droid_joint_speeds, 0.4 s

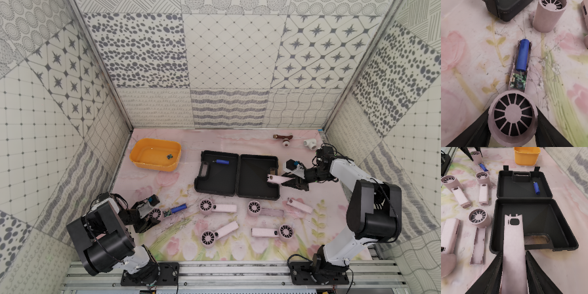R joints -8 97 64 -51 -50 -87, 327 -226 120, 18 75 -64, 98 -19 5, 32. L joints 38 83 34 -45 39 98, 204 330 34, 33 -55 -77, -85 -53 1, 58. Camera -120 62 886, 64 -1 -77, -1 -100 1

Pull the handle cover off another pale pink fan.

[-0.42, 0.25, 0.25, -0.32, 0.02, -0.40, 0.82, 0.00, 0.00, 0.00, 0.00, 0.00, 0.00, 0.56]
